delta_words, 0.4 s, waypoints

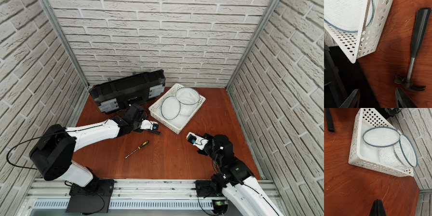R 205 655 335, -31 46 83, 45 -69 56, 0. L -92 698 453, 25 73 64, -18 68 -71, 49. Camera 816, 2 79 62, 100 -3 0

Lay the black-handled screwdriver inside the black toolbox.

R right 0 L right 38 down 44 near 16 tipnear 34 cw 4 tipleft 7 open 1
